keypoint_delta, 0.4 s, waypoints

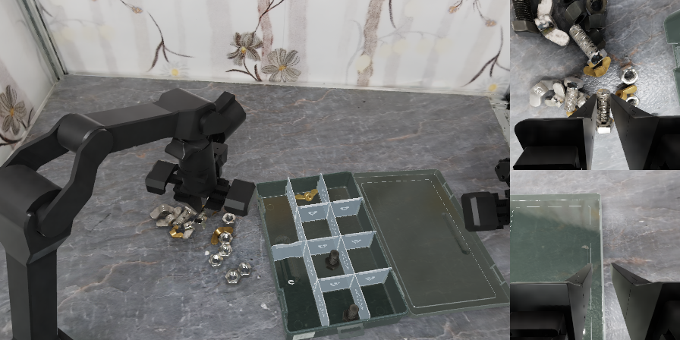R 416 636 434, -20 85 49, 98 14 16, 22. L -94 653 451, 0 100 0, 95 0 -30, 13. Camera 701, 0 76 64, 100 0 0

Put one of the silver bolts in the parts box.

R500500500496499499504501501 L500480501493500502507500498
